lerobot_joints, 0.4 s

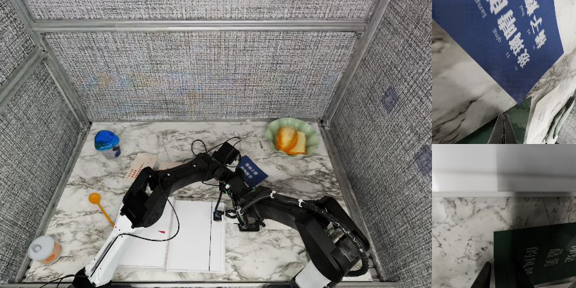R joints 35 92 47 -36 6 -55, 240 -159 16, 19 -1 -98, 98 -1 19, 27. L joints -43 145 116 -32 26 -51, 373 -157 14, 0 -62 -79, 0 -79 62, 0. Camera -124 -53 888, 64 0 -77, 0 -100 0
{"right_j1.pos": 35.5, "right_j2.pos": 92.3, "right_j3.pos": 46.5, "right_j4.pos": -35.5, "right_j5.pos": 6.2, "right_j6.pos": -54.6, "right_grip.pos": 29, "left_j1.pos": -43.5, "left_j2.pos": 145.5, "left_j3.pos": 116.4, "left_j4.pos": -32.5, "left_j5.pos": 26.4, "left_j6.pos": -50.8, "left_grip.pos": 0}

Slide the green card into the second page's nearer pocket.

{"right_j1.pos": 34.0, "right_j2.pos": 94.1, "right_j3.pos": 47.9, "right_j4.pos": -34.6, "right_j5.pos": 6.1, "right_j6.pos": -56.1, "right_grip.pos": 29, "left_j1.pos": -43.6, "left_j2.pos": 146.2, "left_j3.pos": 117.6, "left_j4.pos": -34.5, "left_j5.pos": 25.8, "left_j6.pos": -50.9, "left_grip.pos": 0}
